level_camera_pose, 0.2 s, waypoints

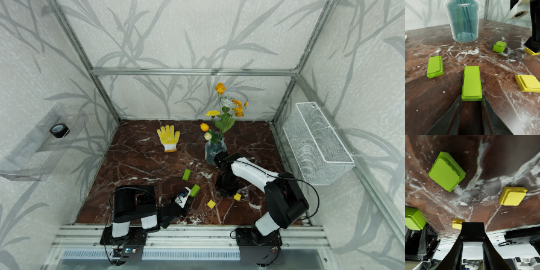R 105 821 292, -12 97 -21, 90 2 -43, 31. L -67 874 299, 55 41 72, 79 0 -61, 31. Camera 886, 0 77 64, 100 0 0
R526705323488597479590502457031 L483718325555541572579500439031

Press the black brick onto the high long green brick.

R520707318488599489583504444018 L483719325555542572579501439019
